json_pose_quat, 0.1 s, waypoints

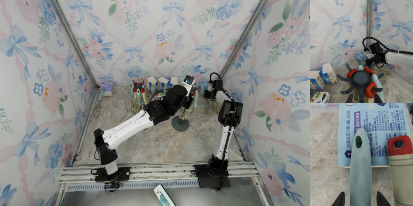R 589 -434 59, 61 -7 -79, -10 -100 2, 39. L 298 -122 435, 74 -63 -23, -65 -76 1, 26. Camera -130 79 913, 60 -5 -80, -4 -100 3
{"right": {"position": [0.589, -0.434, 0.059], "rotation": [0.024, 0.946, -0.043, 0.322], "gripper": 0.039}, "left": {"position": [0.298, -0.122, 0.435], "rotation": [0.220, 0.737, -0.268, 0.581], "gripper": 0.026}}

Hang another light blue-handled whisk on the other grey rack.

{"right": {"position": [0.595, -0.433, 0.059], "rotation": [0.027, 0.943, -0.048, 0.329], "gripper": 0.040}, "left": {"position": [0.301, -0.115, 0.436], "rotation": [0.220, 0.737, -0.270, 0.580]}}
